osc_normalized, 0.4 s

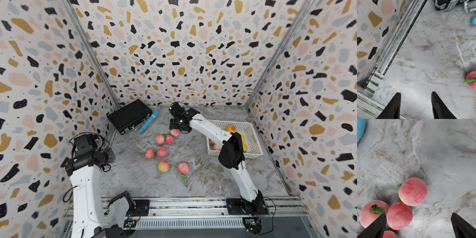R 428 47 124, 41 13 -90, -3 -99 -16, 88. L 199 421 175, 42 24 -87, 50 -86 1, 40. Camera -57 65 790, 64 -2 -77, -1 -100 2

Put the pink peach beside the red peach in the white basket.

[0.010, 0.033, -0.023, 0.000, 0.007, 0.005, -0.86, 0.000, 0.000, 0.000, 0.000, 0.000, 0.000, 0.15]
